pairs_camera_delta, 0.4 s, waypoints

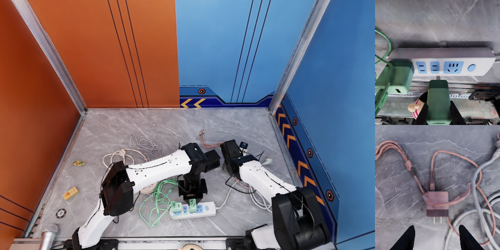R 211 198 882, 21 24 95, 90 34 -28, 57. L 20 298 761, 2 86 51, 100 -7 6, 25. Camera 875, 0 -65 -76

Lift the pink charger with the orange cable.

R: position x=+4 y=+10 z=+21 rotation rx=-0.4 ry=+0.0 rz=+0.0 grip=+1 | L: position x=-4 y=+5 z=+6 rotation rx=-0.1 ry=-0.1 rz=+0.1 grip=-11
